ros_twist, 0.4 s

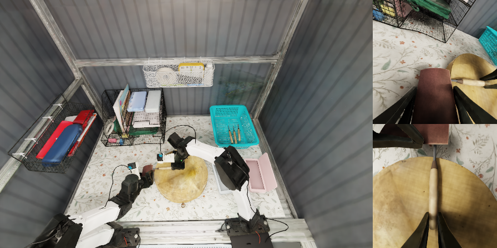R 304 31 62, -5 41 -91, 100 -3 -7, 14. L 282 187 62, 83 -21 -51, -3 -94 33, 66. Camera -100 -36 899, 65 -3 -76, -8 -100 -3

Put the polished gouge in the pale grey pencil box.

right_twist: {linear: {x: 0.000, y: 0.000, z: 0.000}, angular: {x: 0.00, y: 0.00, z: 0.00}}
right_gripper: {position: 0.000}
left_twist: {linear: {x: 0.106, y: -0.005, z: 0.001}, angular: {x: 0.01, y: -0.02, z: 0.15}}
left_gripper: {position: 0.050}
